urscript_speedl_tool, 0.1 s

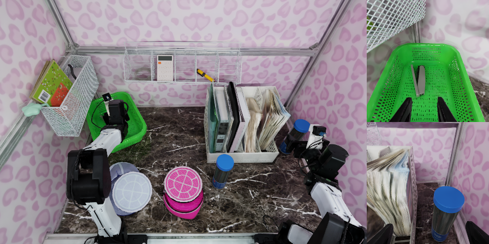R 472 660 468, 5 21 98, 100 -3 -5, 91. L -338 690 636, -45 42 79, 86 -2 51, 34. Camera 885, -1 77 64, 100 1 0

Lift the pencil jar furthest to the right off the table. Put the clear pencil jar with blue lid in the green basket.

speedl(in_tool([0.081, 0.109, 0.086, -0.18, -0.53, 0.13]), a=5) # right
rq_move(0) # right
speedl(in_tool([-0.043, 0.209, -0.183, -0.64, -0.07, 0.36]), a=5) # left
rq_move(159) # left
